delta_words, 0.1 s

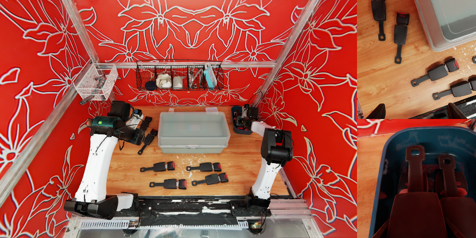R 450 807 673, 9 69 72, 99 0 -13, 50. L -202 583 380, 14 91 39, 94 0 -33, 69. Camera 887, 0 76 65, 100 0 0

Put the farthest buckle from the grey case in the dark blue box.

R right 1 up 1 away 4 tipaway 2 open 11 L right 0 tipaway 0 open 1
